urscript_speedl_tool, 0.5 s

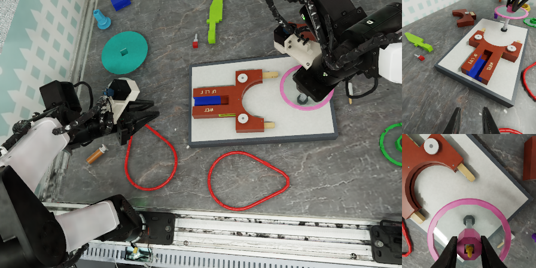R 105 594 302, -23 94 24, 72 0 69, 28. L -238 603 274, 78 47 42, 47 1 -88, 22. Camera 712, -19 93 32, 98 20 0

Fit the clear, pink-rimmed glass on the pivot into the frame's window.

speedl(in_tool([0.000, 0.001, 0.029, -0.01, 0.03, 0.00]), a=5) # right
rq_move(255) # right
speedl(in_tool([0.000, 0.000, 0.000, 0.00, 0.00, 0.00]), a=5) # left
rq_move(196) # left
